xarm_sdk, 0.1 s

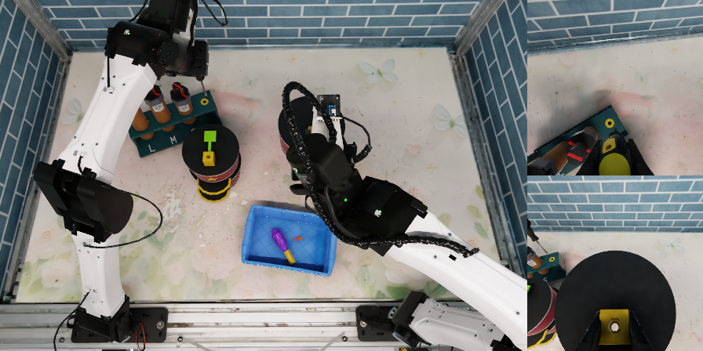R 317 -100 273, 87 5 -50, 5 -100 -2, 22. L 529 140 217, 55 -12 -82, -13 -99 6, 25. Camera 10 -12 845, 37 1 -93, 0 -100 -1
right.set_servo_cartesian([317.4, -100.0, 273.1, -178.1, -60.1, 1.4])
right.set_gripper_position(196)
left.set_servo_cartesian([528.6, 139.8, 217.1, 176.1, -34.4, -5.4])
left.set_gripper_position(224)

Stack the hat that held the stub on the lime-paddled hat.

right.set_servo_cartesian([319.5, -100.9, 274.9, -180.0, -60.0, 3.5])
right.set_gripper_position(101)
left.set_servo_cartesian([529.7, 146.5, 217.9, 179.4, -35.5, -6.7])
left.set_gripper_position(128)
